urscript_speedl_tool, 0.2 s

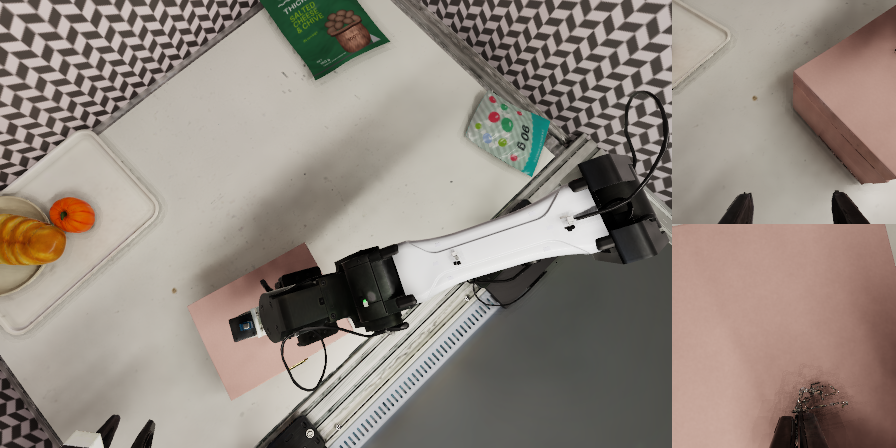R -76 619 -27, -50 86 -15, -31 -1 95, 2. L -280 556 -182, 11 62 78, 99 0 -13, 43. Camera 752, 1 98 19, 100 -1 0

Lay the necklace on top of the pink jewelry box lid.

speedl(in_tool([-0.019, 0.003, 0.005, 0.02, 0.01, 0.00]), a=5) # right
rq_move(255) # right
speedl(in_tool([0.000, 0.000, 0.000, 0.00, 0.00, 0.00]), a=5) # left
rq_move(130) # left
